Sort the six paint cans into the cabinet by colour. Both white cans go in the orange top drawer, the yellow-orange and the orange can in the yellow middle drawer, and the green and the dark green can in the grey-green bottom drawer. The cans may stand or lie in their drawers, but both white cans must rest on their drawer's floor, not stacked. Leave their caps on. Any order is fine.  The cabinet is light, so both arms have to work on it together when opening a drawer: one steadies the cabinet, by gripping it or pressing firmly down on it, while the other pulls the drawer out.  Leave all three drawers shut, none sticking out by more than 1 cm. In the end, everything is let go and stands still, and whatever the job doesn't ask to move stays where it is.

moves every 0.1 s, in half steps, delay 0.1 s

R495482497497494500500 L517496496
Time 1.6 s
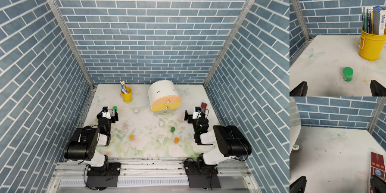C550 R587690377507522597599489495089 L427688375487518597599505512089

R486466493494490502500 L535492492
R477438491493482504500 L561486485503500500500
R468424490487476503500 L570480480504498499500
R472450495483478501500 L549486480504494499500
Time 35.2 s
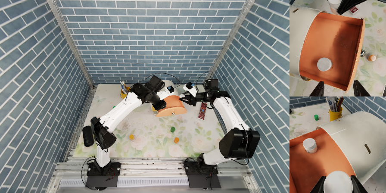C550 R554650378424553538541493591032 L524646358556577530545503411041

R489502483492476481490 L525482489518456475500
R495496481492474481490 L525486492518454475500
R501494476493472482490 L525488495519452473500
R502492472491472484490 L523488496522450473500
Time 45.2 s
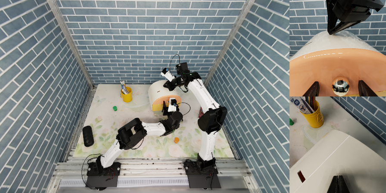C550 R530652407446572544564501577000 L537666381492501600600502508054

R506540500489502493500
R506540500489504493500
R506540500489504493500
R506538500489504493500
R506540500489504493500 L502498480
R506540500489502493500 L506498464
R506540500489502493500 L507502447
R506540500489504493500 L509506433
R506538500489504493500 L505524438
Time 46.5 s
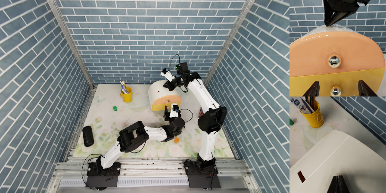C550 R530652407446572544564501577000 L540671373494501600600501506054

R506540500489504493500 L490572498494498502500
R506538500489502493500 L490558503
R506538500489502493500 L491544502
R506540500489504493500 L488538513
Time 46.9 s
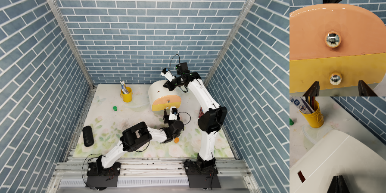C550 R530652407446572544564501577000 L540680373494503600600502506054

R506538500489504493500 L486528520
R506538500489504493500 L485522523
R506538500489502493500 L490518519
R506538500489502493500 L494516515
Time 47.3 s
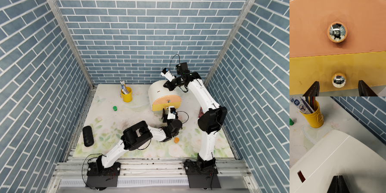C550 R530652407446572544564501577000 L538682377492503600600502508054

R506538500489504493500 L498514513
R506538500489504493500 L499510514
R506538500489502493500 L499506517
R506540500489504493500 L500504513
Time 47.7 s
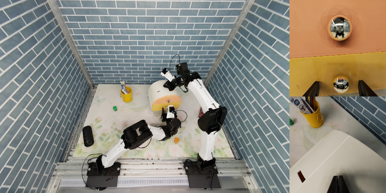C550 R530652407446572544564501577000 L537683380493503600600502507055

R506538500489502493500 L500506506
R506540500489502493500 L500506500
R506540500489502493500 L502508499
R506538500489504493500 L499508498
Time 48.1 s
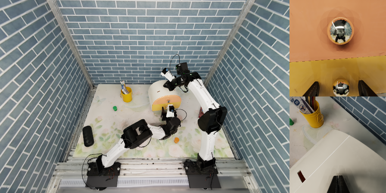C550 R530652407446572544564501577000 L537683381493503600600502507055

R506538500489504493500 L499506498
R506538500489502493500 L499506498
R506538500489502493500 L499506498
R506538500489504493500 L499506498
R506538500489504493500 L499506498
R506538500489502493500 L499504498
R506538500489504493500 L499504498
R506540500489504493500
R506540500489502493500
R506538500489504493500
R506538500489504493500
R506538500489504493500
R506538500489502493500
R506540500489502493500
R506538500489504493500
R506538500489504493500
R509552498485504492500 L503500500499500498460
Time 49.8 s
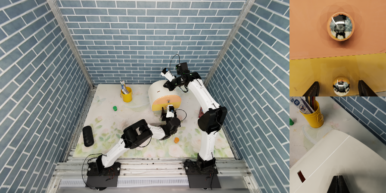C550 R530652407446572544564501577000 L537684381493504600600502507055

R510566494481504490500 L505500503499500498460
R514580491476504487500 L505500503500500500463
R517592489473506484500 L503500503498498501478
R518606485469506482500 L503500503498498501478
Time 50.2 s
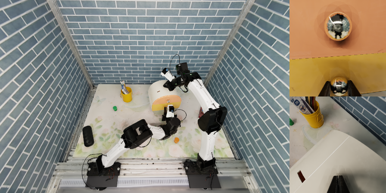C550 R530652407446572544564501577000 L537684381494504600600501506023

R523618483465506480500 L503500503498498501478
R523616483465506480500
R521616482465506480500
R521616482465506480500 L504498492
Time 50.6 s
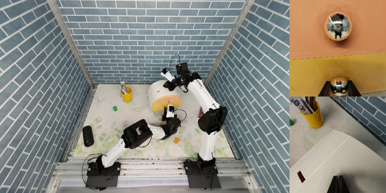C550 R530652407446572544564501577000 L538684381494504600600501506023

R521616482465506480500 L506498482
R521616482462506480500 L506498464
R521616482462506480500 L507496450
R521616482462506480500 L510496428
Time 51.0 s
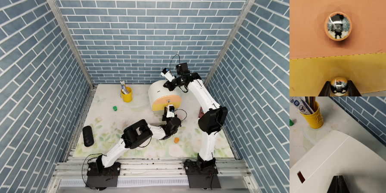C550 R530652407446571545564500577000 L538684378493504600600501507023

R521616482463506481500 L512494414
R521616482463506481500 L510494410
R521616482462506480500 L510494416
R521616482462506480500 L506494435
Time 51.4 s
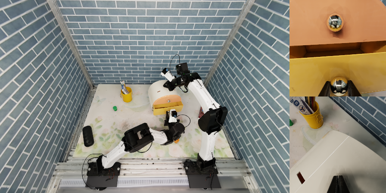C550 R530652407446571545564500577000 L541683367492504600600501508023

R521616482462506480500 L503494445
R521616482463506481500 L500494453
R521616482463506481500 L499496456
R521616482462506480500 L501496457
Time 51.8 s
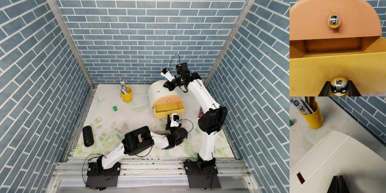C550 R530652407446571545564500577000 L542683362491504600600501508023

R521616482462506480500 L500496466
R521616482463506481500 L498496470
R521616482463506481500 L498496470
R521616482462506480500 L499496467
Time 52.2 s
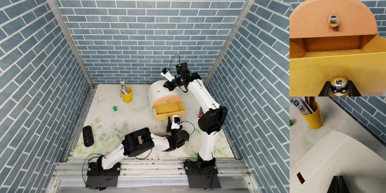C550 R530652407446571545564500577000 L542683359491504600600501509023

R521616482463506481500 L500494466
R521616482463506481500 L497496471
R521616482463506481500 L498496479
R521616482463506481500 L496496483
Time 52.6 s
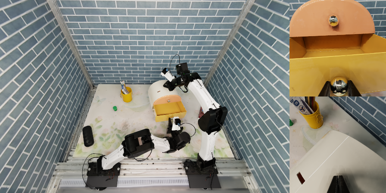C550 R530652407446571545564500577000 L543683356491504600600501509023

R521616482462506480500 L496496485
R521616482463506481500 L496496485
R521616482463506481500 L496496485
R521616482463506481500 L495496488
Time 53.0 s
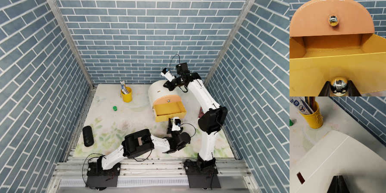C550 R530652407446571545564500577000 L543683356492504600600501508023

R523616481462506480500 L495496491
R523616481462506480500 L498496494
R523616481462506480500 L497496497
R523616481462506480500 L498496501
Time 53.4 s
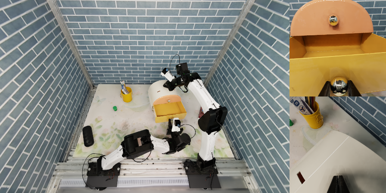C550 R530652407446571545564500577000 L542683355493504600600501507023

R523616481462506480500
R523616481462506480500
R523616481462506480500
R523616481462506480500
R523616481462506480500
R523616481462506480500
R523616481462506480500
R523616481462506480500
R523616481462506480500
R523616481462506480500
R523616481462506480500
R523616481462506480500
R523616481462506480500 L500496500501500502534
R523616481462506480500 L500496500501500502534
R523616481462506480500 L500496500502500499528
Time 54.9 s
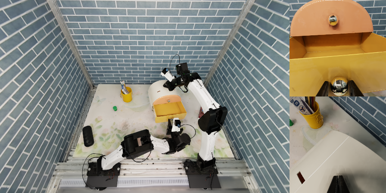C550 R530652407446571545564500577000 L542683354493504600600506507055

R523616481462506480500 L503492500502500490500
R523616481462506480500 L503492500502500487500
R523616481462506480500 L503492500501500489500
R523616481462506480500 L503494500502500490500
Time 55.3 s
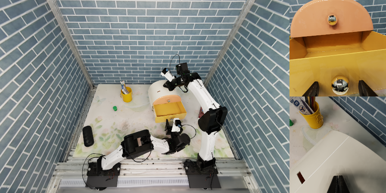C550 R530652407446571545564500577000 L542683354493504600600505507055

R523616481462506480500 L503496500501500492500
R523616481462506480500 L506496482
R523616481462506480500 L507498462
R518586485471504485500 L506496445
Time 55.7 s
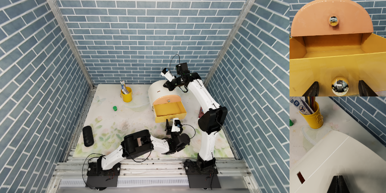C550 R530652407446571545564500577000 L542683353493504600600501507055

R512556490480504488500 L504494436498502501500
R512550490481502490500 L498492452
R506522495489502493500 L477496467495506504500
R502492499497500500500 L461504475494510505500
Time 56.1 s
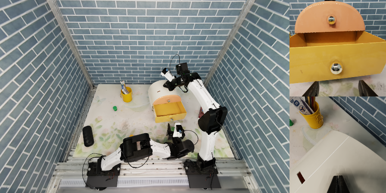C550 R530652407446572544564501577000 L544681345496505600600499504055

R500486500 L462508483494512505500
R500472503 L453512482488522505500
R498456507 L446516480484530503500
R498458507 L456514482486526502500
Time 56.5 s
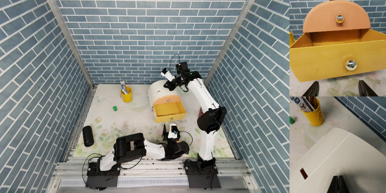C550 R531650406447574542564502577000 L533683342503509600600504497055

R500458500 L457506484485530497500
R500462494 L453512485480534498500
R502466499 L447520487481532503500
R506474482503498497500 L448516489479534502500
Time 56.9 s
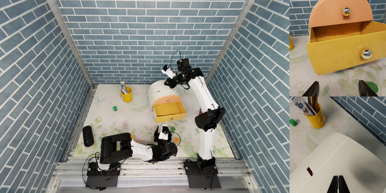C550 R531644405447574542564502577000 L522682339519518596598501480055

R513484463500496494500 L445518491475534505500
R512484464500496494500 L451524492478530508500
R517466446506494495500 L454522489476530512500
R521454432509494495500 L456530488473530518500
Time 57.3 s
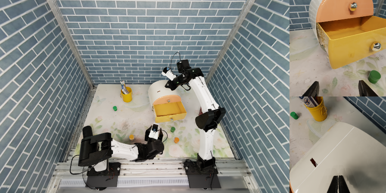C550 R533648400450578536564506577000 L514681338531525592595496469055

R523456428509494495500 L452538486474528522500
R523458431512492495500 L452538486472528523500
R522472429510490494500 L455544483471528527500
R523486425506490492500 L450548482469528529500
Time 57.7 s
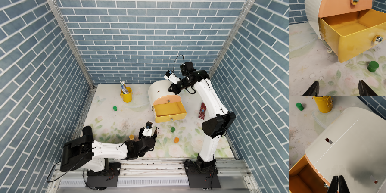C550 R537646386452581532562505579000 L505681337540536584591495459055

R523492425505490490500 L449548480468526530500
R523494425505490490500 L449552477466526531500
R522500424504488489500 L451552476466526534500
R521508425504488489514 L452552475464526535506
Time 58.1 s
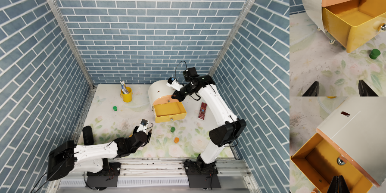C550 R542650371456586526558505581001 L496683336544551574587496451056

R522514427504488486506 L454546473466526534506
R522518429502488487500 L458534475466526531500
R520522434503488485514 L461524475466526528500
R520528436501488486519 L462520477468524527500
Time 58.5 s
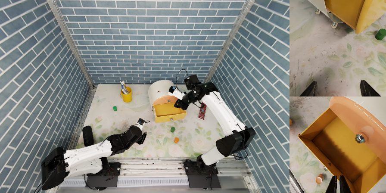C550 R545656358462590520554504584016 L489686335542566562583499444060

R518532438501488486511 L461522475468524527500
R519538439501490486521 L460524474466524528507
R518540443503490485520 L460522474466524528507
R516540447504488486510 L461518473468524527500
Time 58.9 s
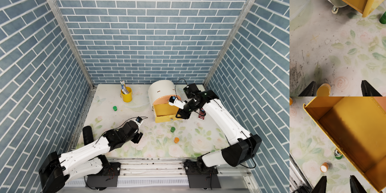C550 R548665347468594513550505586041 L483687334539577551580500439066

R514542457504488486521 L461520473468524527500
R513546460505490488521 L458522472466524528500
R512550461505490488511 L460522474466522528500
R512552464505490488509 L462520474468522527500
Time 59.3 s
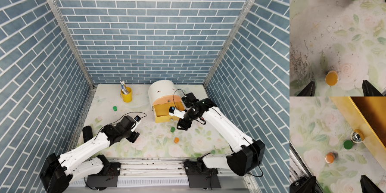C550 R551675337476597506546505589061 L477688333532587538575501434066

R508550469507490486509 L462520474469522526500
R506548476507492489505 L465518474471520524500
R502528490508494494500 L475514479477516519500
R502522499509498495500 L482514481480514514500
